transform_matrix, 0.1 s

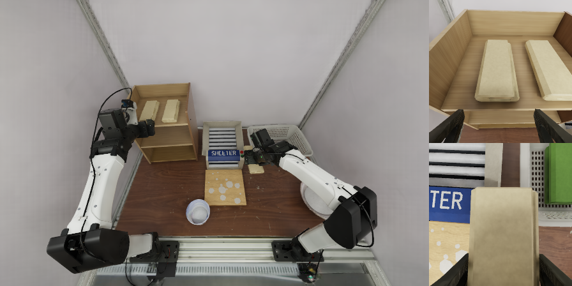R 373 -152 173, 49 5 -87, 6 -100 -3, 70. L 437 364 360, 91 5 -42, 6 -100 0, 87. Camera -42 39 795, 64 1 -77, 0 -100 -1
right matrix: 0.871 0.055 0.488 0.373 0.036 -0.998 0.049 -0.152 0.490 -0.026 -0.871 0.173; gripper: 0.070
left matrix: 0.419 0.060 0.906 0.437 0.028 -0.998 0.054 0.364 0.908 0.003 -0.420 0.360; gripper: 0.087

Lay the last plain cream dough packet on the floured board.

right matrix: 0.863 -0.023 0.505 0.342 -0.018 -1.000 -0.013 -0.133 0.505 0.002 -0.863 0.176; gripper: 0.063
left matrix: 0.420 0.062 0.905 0.437 0.028 -0.998 0.056 0.364 0.907 0.002 -0.421 0.360; gripper: 0.088
